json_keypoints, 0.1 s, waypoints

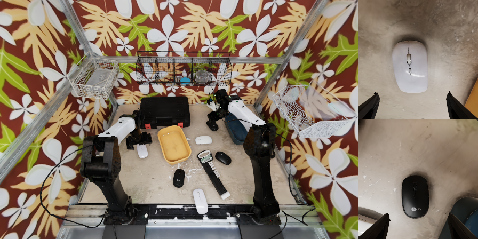R 527 -180 93, 31 7 -95, 49 -87 9, 80. L 335 287 67, -2 0 -100, 32 -95 -1, 87. Camera -46 63 795, 63 0 -78, 0 -100 0
{"right": {"points": [490.8, -189.0, 206.6, 502.9, -137.0, 88.1, 551.9, -223.3, 97.1]}, "left": {"points": [337.5, 286.4, 186.6, 352.0, 235.8, 66.1, 317.4, 337.5, 67.2]}}

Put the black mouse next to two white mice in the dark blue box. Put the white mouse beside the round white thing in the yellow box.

{"right": {"points": [507.8, -187.4, 160.6, 500.0, -135.1, 41.8, 553.6, -219.7, 43.2]}, "left": {"points": [335.7, 290.5, 163.9, 354.7, 246.2, 43.8, 315.3, 334.7, 43.9]}}
